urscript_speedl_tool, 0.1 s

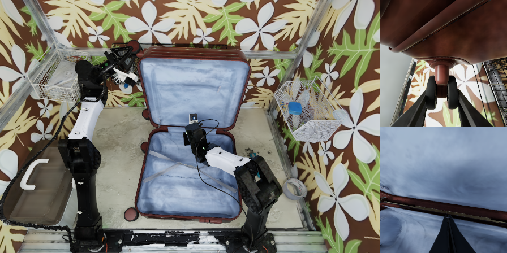R 16 751 568, -13 47 87, 99 1 15, 0. L -227 414 700, 80 -32 51, 2 85 52, 46. Camera 899, 1 79 62, 100 -1 0

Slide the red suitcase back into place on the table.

speedl(in_tool([0.023, 0.067, -0.181, 0.00, -0.03, 0.07]), a=5) # right
rq_move(255) # right
speedl(in_tool([-0.001, -0.004, 0.002, 0.00, 0.00, 0.00]), a=5) # left
rq_move(147) # left
